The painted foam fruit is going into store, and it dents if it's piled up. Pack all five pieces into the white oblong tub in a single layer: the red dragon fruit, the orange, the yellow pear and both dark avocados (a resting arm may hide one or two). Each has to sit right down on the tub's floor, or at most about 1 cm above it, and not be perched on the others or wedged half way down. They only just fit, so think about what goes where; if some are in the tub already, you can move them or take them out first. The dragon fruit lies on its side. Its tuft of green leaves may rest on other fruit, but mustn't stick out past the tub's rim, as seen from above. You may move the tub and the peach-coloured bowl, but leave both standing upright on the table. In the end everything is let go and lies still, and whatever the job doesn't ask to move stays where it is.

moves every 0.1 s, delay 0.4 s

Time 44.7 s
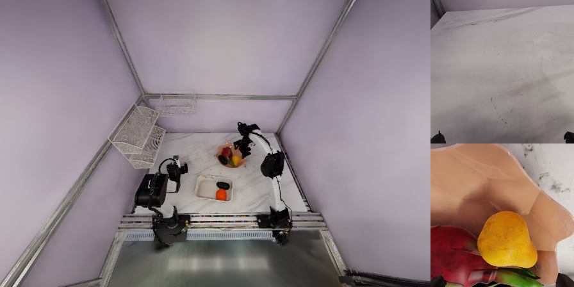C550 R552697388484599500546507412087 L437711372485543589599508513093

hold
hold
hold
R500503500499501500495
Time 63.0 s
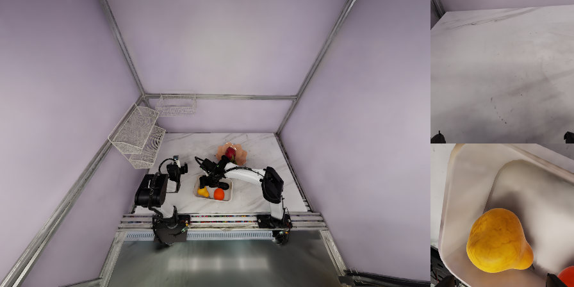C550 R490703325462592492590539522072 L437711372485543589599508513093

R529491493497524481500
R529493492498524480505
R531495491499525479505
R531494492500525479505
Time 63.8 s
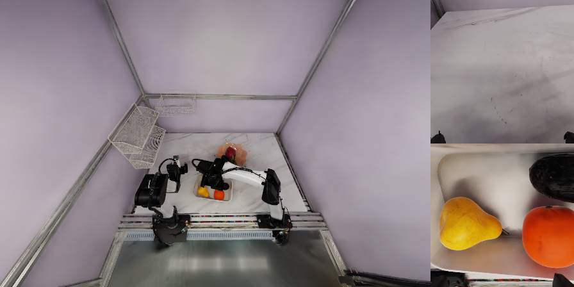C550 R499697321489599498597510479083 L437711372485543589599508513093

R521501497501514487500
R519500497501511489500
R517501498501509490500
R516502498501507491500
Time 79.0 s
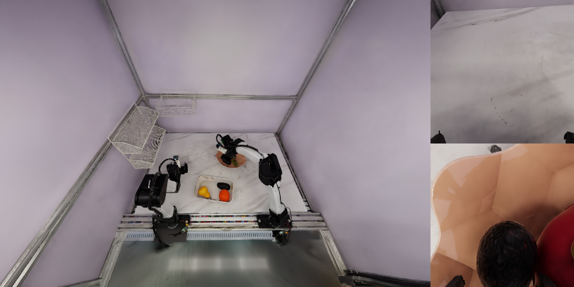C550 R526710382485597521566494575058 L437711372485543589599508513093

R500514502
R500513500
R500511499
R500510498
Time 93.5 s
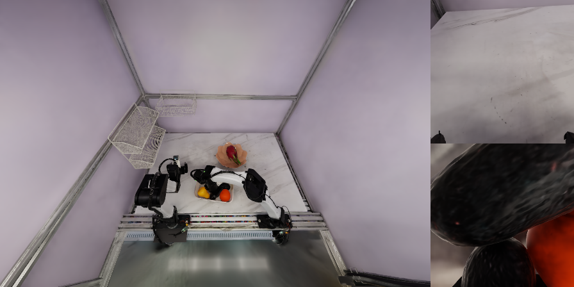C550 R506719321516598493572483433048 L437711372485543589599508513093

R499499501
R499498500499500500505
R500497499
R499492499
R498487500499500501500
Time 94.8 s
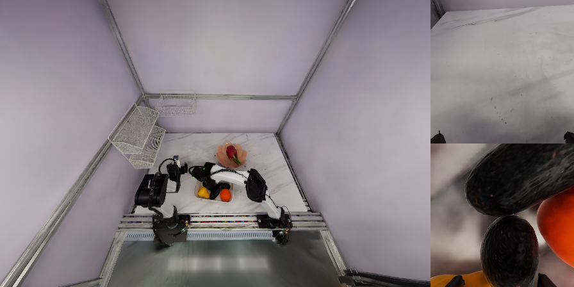C550 R502709324511599496574489433058 L437711372485543589599508513093

R523487537502481503505
R521490536502479503505
R519492536503478503505
R517492537504478504500
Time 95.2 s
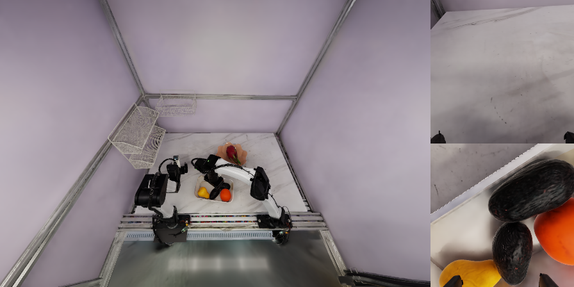C550 R507701333508600499580493440064 L437711372485543589599508513093

R517492538504478504505
R516490539504477504505
R515490539505478504500
R514489540505478505505
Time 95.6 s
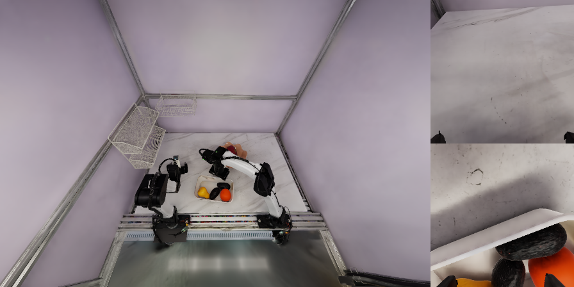C550 R514699345506600502589496455069 L437711372485543589599508513093

R513488542506477505505
R512486542507478506500
R511486544507478505500
R511488544507477505500
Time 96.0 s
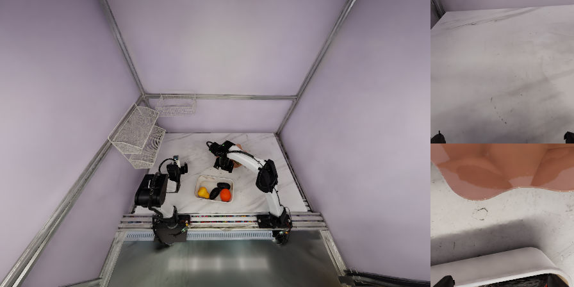C550 R522699356504600505596498471076 L437711372485543589599508513093

R509489543507478505500
R510495543506478503509
R510500543505477502509
R509502543504478502505
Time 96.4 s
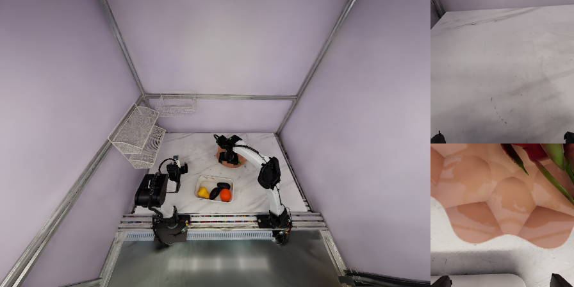C550 R529695369499599511599502489078 L437711372485543589599508513093

R508503539504479502500
R505502534503481503500
R502503526502483503500
R498503522502485503500
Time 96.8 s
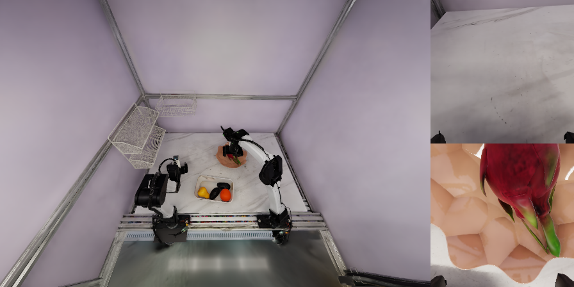C550 R535692380496598517600503505086 L437711372485543589599508513093

R497505517500488503500
R496506514500490503500
R496506512499492503506
R497506510499493503506
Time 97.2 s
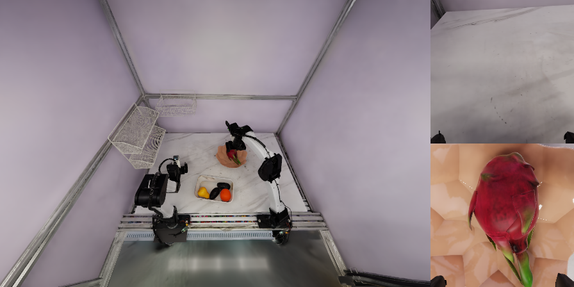C550 R540690390494597521598502520087 L437711372485543589599508513093

R496506511499494504500
R497507510499494504500
R496507511499494503500
R495507509499495503500
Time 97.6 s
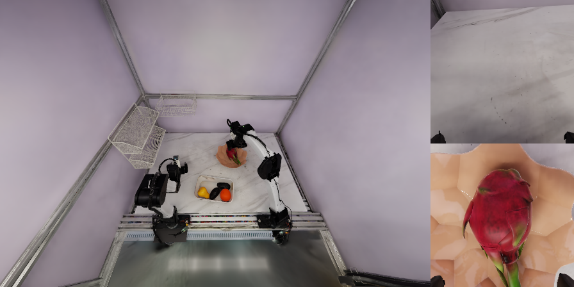C550 R541690394493597523596501528091 L437711372485543589599508513093

R493507507499496504500
R493508503498497504500
R493508503498498504500
R493508503498498504500
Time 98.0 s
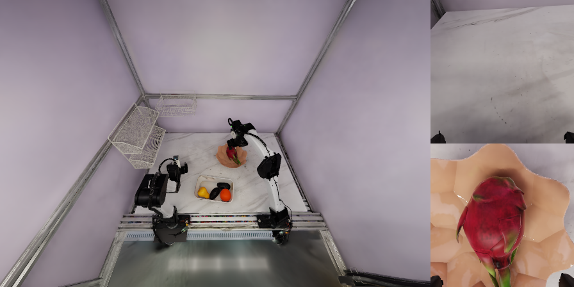C550 R543689396492597524595500532092 L437711372485543589599508513093

R493507503498499504500
R494507503498499503500
R495505503
R497501502
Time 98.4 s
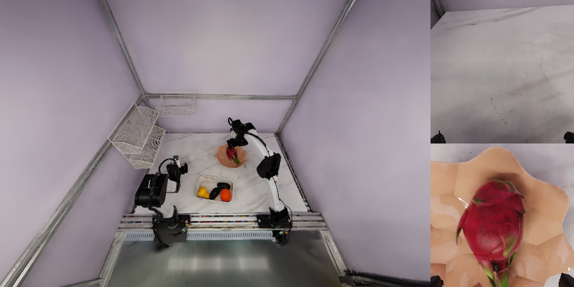C550 R542690397491597524594500534092 L437711372485543589599508513093

R499498500
R500497501
hold
hold
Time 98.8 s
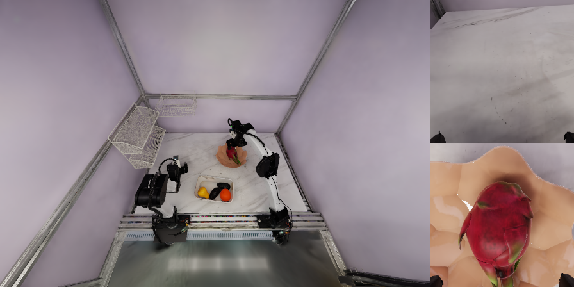C550 R541692398488597521594504535092 L437711372485543589599508513093

hold
hold
hold
hold
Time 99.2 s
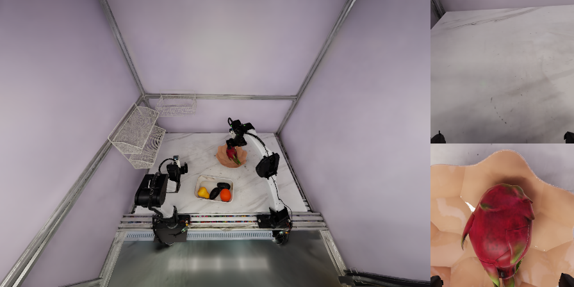C550 R541691398488597522594504535092 L437711372485543589599508513093

hold
R499507502
R498512504
R496526508
R495536510
R495532510
R494528511
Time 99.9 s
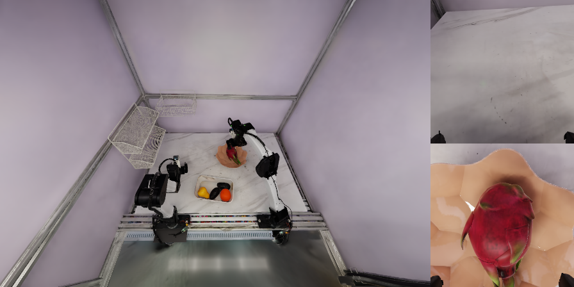C550 R541692398488597522594504535092 L437711372485543589599508513093

R493523512503500501500
R494522510503500501500
R495519509
R495517507
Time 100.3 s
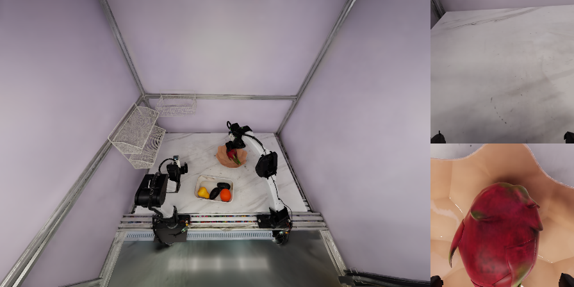C550 R540701399489597519594504535092 L437711372485543589599508513093

R495515506
R496515505
R497515503
R497513502
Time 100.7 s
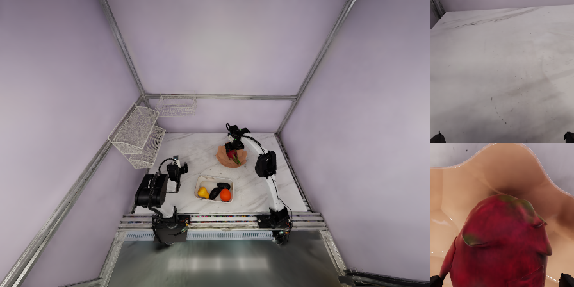C550 R539707401488597521594504535092 L437711372485543589599508513093

R497513502
R497512502
R497511501
R498510500
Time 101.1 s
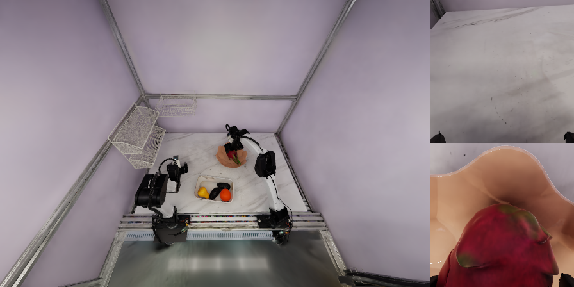C550 R539709403488597522594504535092 L437711372485543589599508513093

R498508500500500500495
R498507499500500500495
R498507499500500500490
R498507499500500500490
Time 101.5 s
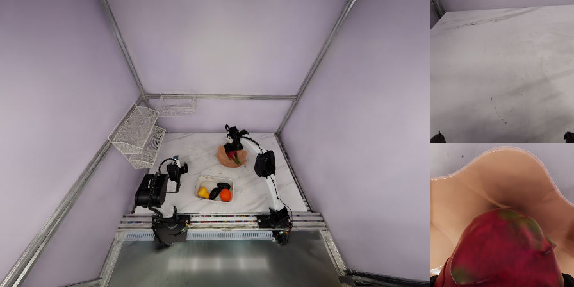C550 R539711403488597522594504535092 L437711372485543589599508513093

R499504499500500500490
R500503499499500500490
R501503499499500500490
R500503499499500500495
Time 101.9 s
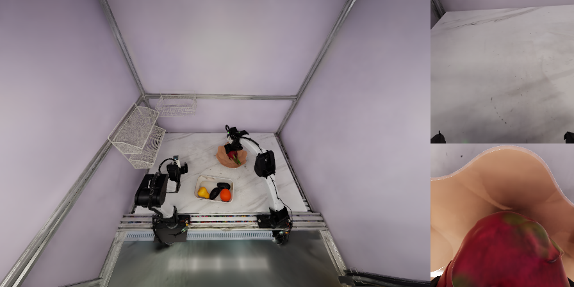C550 R538712404488597522594504535084 L437711372485543589599508513093

R500502499499500500495
R500502499499500500495
R500502499499500500505
R500502499
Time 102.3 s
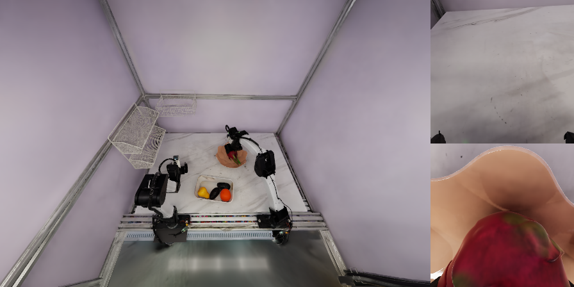C550 R538712404488597522594504535082 L437711372485543589599508513093

R500502499
R500502499
R500502499
R501502499
R501502499
R500502499
R500502499
R500502499
R501502499
R501502499
R500502499
R500502499
hold
R501502499
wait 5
R501497498
R501492497
R502479494
R504467491
R505454490
R504442492503500501500
R499431492507497501500
R497425489509494501500
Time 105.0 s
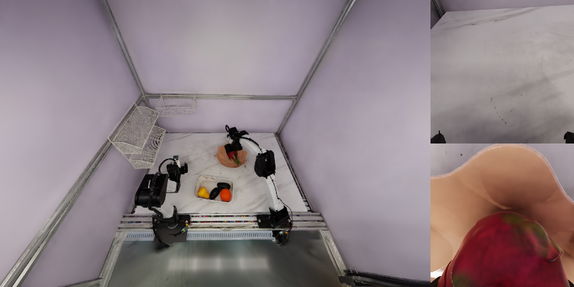C550 R539712402488597520594504535082 L437711372485543589599508513093

R491427479511488499500
R483426471513483498500
R484435476512485499500
R482444474512484499500
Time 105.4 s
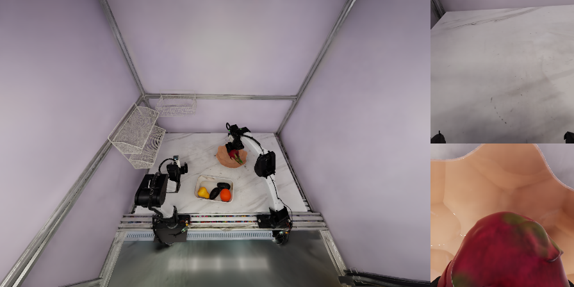C550 R540702399489598517594504535082 L437711372485543589599508513093

R483456473512484497500
R485463473511485497500
R480462474513483498500
R474461474514482499500
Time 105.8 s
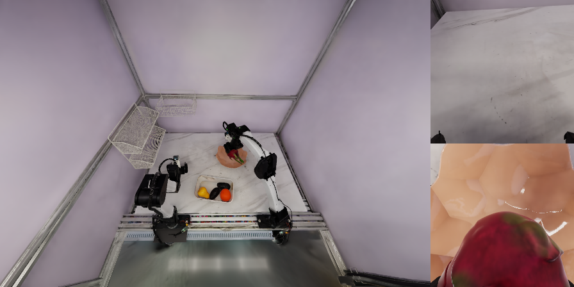C550 R533693390490598517587500550082 L437711372485543589599508513093

R476462477514483500500
R476463476513483500500
R476464475512483500500
R478465477512484500500
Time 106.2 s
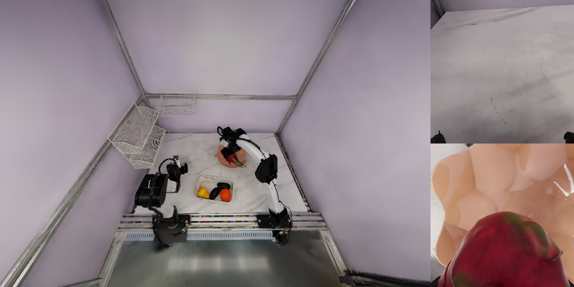C550 R529695378495599514577495563082 L437711372485543589599508513093

R477466475511483500500
R477466473511482500500
R479466475510484501500
R478466473510483500500
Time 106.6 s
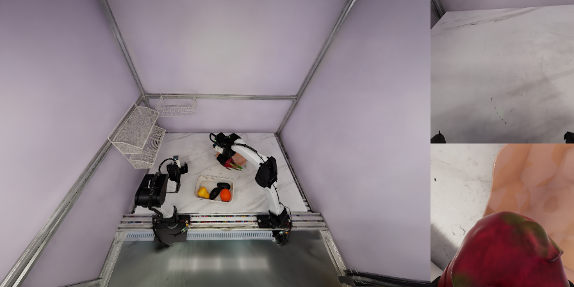C550 R521695368498599515564490576082 L437711372485543589599508513093

R478467471509483500500
R481468473508484500500
R480470471507483500500
R479471470507483500500
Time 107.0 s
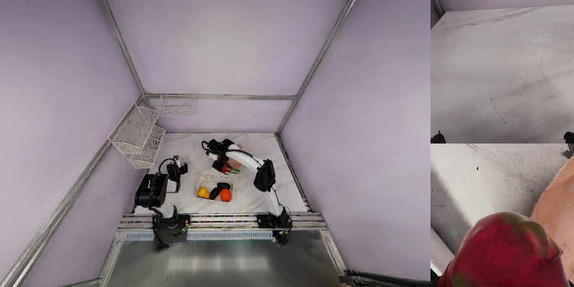C550 R515696359501599515551486585082 L437711372485543589599508513093

R480472473506484500500
R480473476506485500500
R482476481505487501500
R486480485505489500500
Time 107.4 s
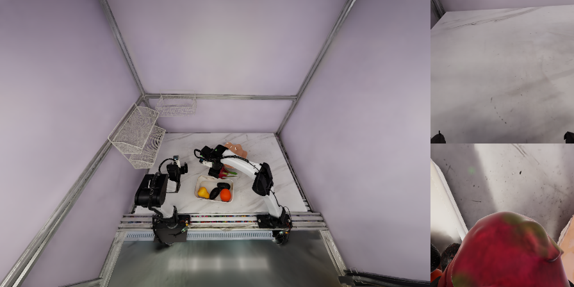C550 R507696347503599517532483593082 L437711372485543589599508513093

R489481488504490500500
R489479491505492501500
R491477494505494503500
R492477495505495503500
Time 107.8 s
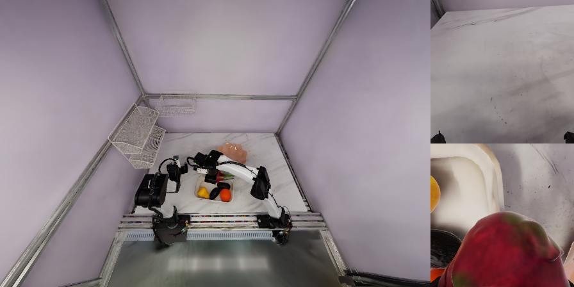C550 R501696338504598517518483597082 L437711372485543589599508513093

R493477496505495503500
R492478496505495503500
R492478495504495503500
R492478495504495504500
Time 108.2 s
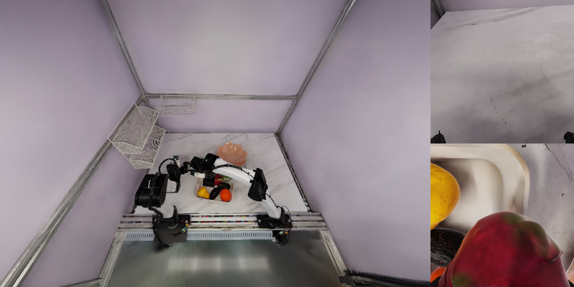C550 R499696334506598517511482598082 L437711372485543589599508513093

R494478498504496504500
R496478500504497504500
R497477502504498505500
R496477502504498505500
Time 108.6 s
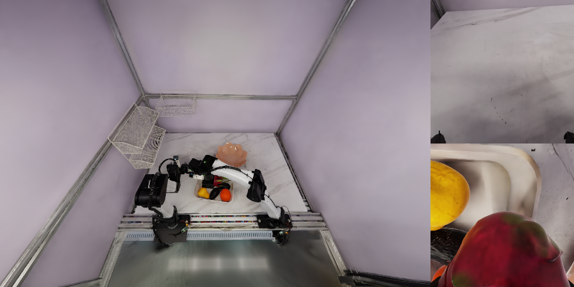C550 R497697332507598517507482598082 L437711372485543589599508513093

R496477502504498505500
R496477502505498505500
R497480502504499505500
R499484501503499504500
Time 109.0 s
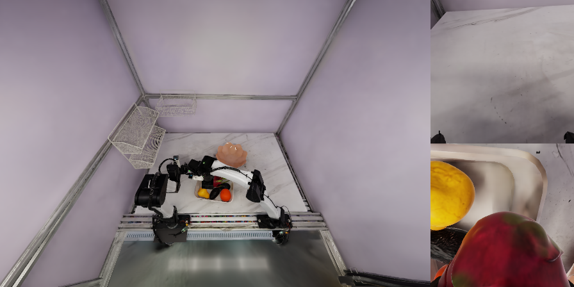C550 R497697331507598517506483598082 L437711372485543589599508513093

R499485501502500504500
R499486501502500503500
R499488500502500503500
R500493500
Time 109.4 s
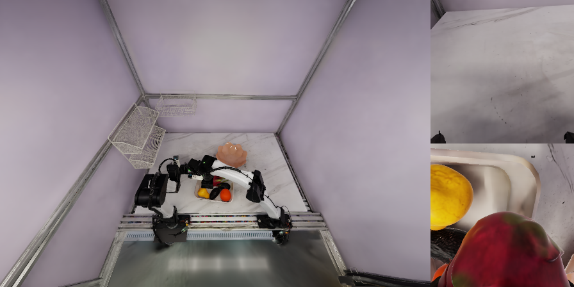C550 R496695332506598519504481598082 L437711372485543589599508513093

hold
R501503499
R501506499
R501506499
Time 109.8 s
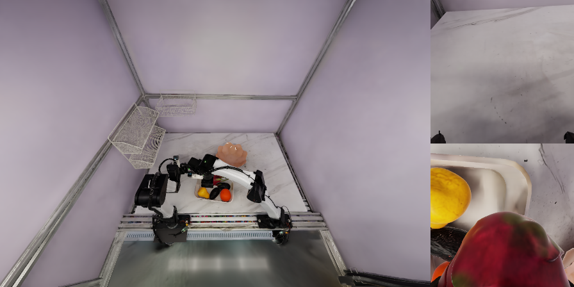C550 R496691332502598521505479598082 L437711372485543589599508513093

R502505499
R501504500
R500503500
R500502500
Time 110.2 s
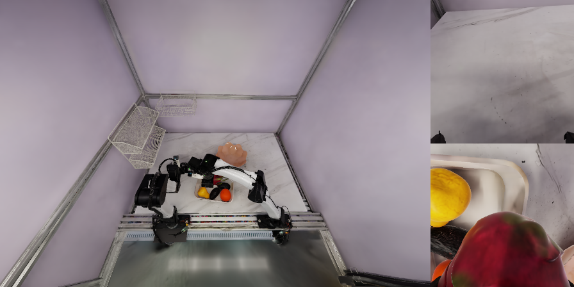C550 R496690332502598521505479598082 L437711372485543589599508513093

R500502500
R500502500
R500502500
R500502500
R500502500
R500506500
R500510499499500498500
R499513499499500498500
R497512500499500499500
R497515499498500498500
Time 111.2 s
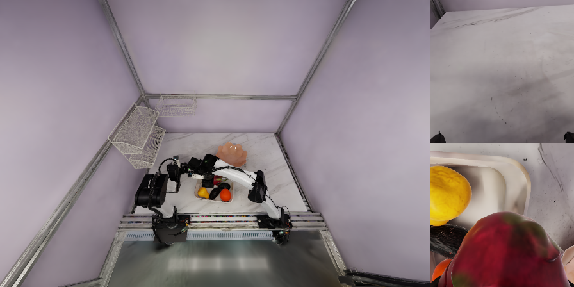C550 R496691332503598521505479598082 L437711372485543589599508513093

R496517499498500497500
R496519499498500497500
R496520499498500497500
R496518500
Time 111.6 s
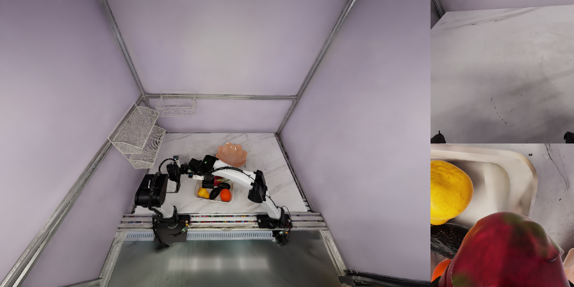C550 R497693331505598520504480598082 L437711372485543589599508513093

R497519500
R497521500
R496520501
R495517502
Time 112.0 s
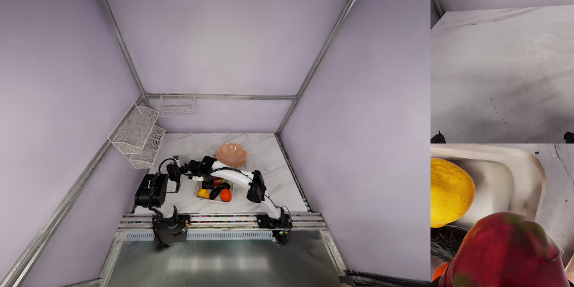C550 R497696331507598519503481598082 L437711372485543589599508513093

R494515502
R495516502
R495515502
R495511502
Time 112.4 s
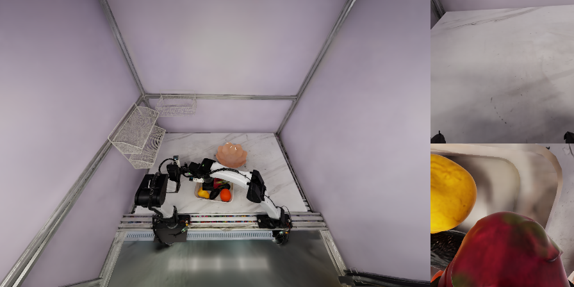C550 R498701331509598518503481598082 L437711372485543589599508513093

R496511502
R496511502
R497513502
R496512503
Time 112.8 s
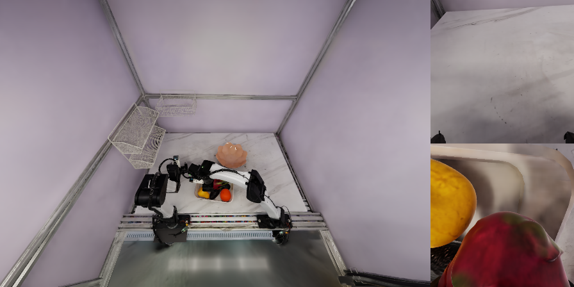C550 R497706331510598518503481598082 L437711372485543589599508513093

R496511503
R496511503
R497511503
R497510503
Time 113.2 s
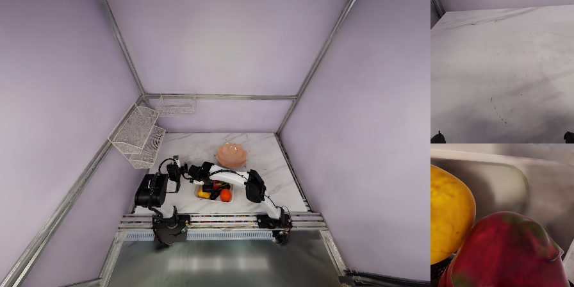C550 R497710331510598518503481598082 L437711372485543589599508513093

R498511503
R499510502
R500508502
R500506502
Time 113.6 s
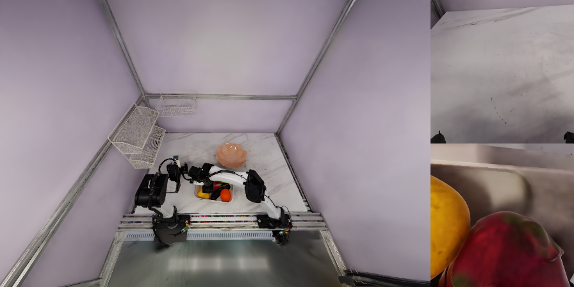C550 R497712331509598519503481598082 L437711372485543589599508513093

R501505501
R501505501
R501505500
R501505499
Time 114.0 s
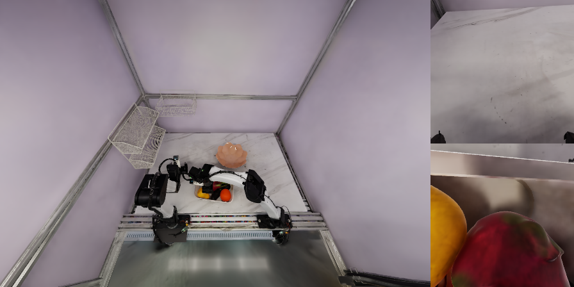C550 R496714332508598519503480598082 L437711372485543589599508513093

R501505499
R501504499
R501504498499500499514
R501504497
R501503497499500499507
R500501499
R500496499
R499491498
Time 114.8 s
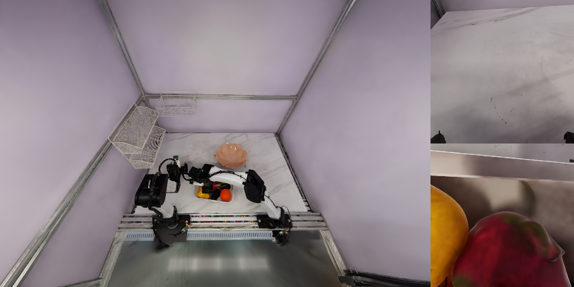C550 R496714331508598519503481598088 L437711372485543589599508513093

R498480496500500501500
R497469494
R496458492500501502500
R495452490
R500452490501501502500
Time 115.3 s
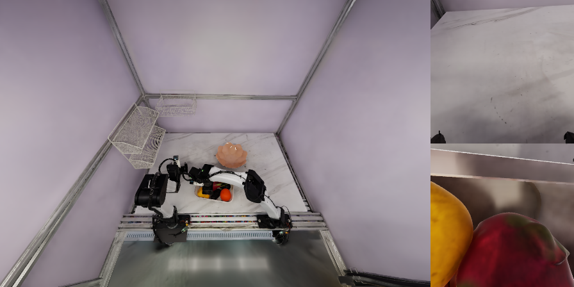C550 R497714331508598519503481598092 L437711372485543589599508513093

R505455491
R520465501499501500500
R530469510498501501500
R528475511
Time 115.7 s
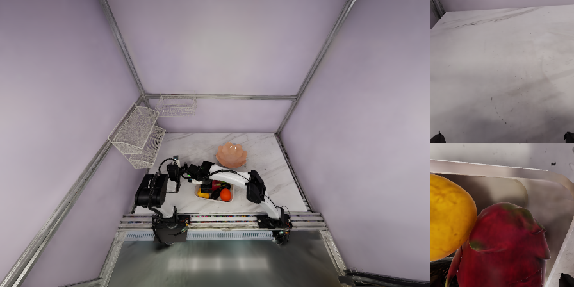C550 R494703330505598519503480598092 L437711372485543589599508513093

R531477518498501503500
R530480520498500504500
R534484521498498503500
R521484516499498504500
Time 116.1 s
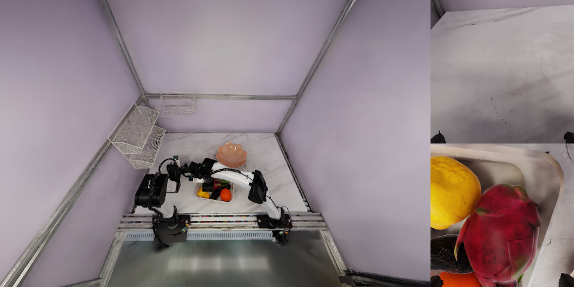C550 R501697331508598517504483598092 L437711372485543589599508513093

R520483518500497505500
R522484519500497505500
R530485521498497505500
R521484517500498505500
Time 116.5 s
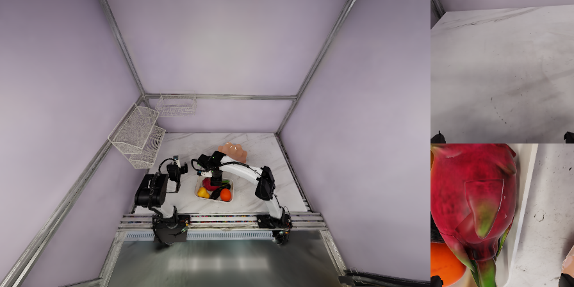C550 R511695337510599513506486599092 L437711372485543589599508513093

R522484519500498505500
R523485518500497505500
R529486520498497504500
R522485516500498504500
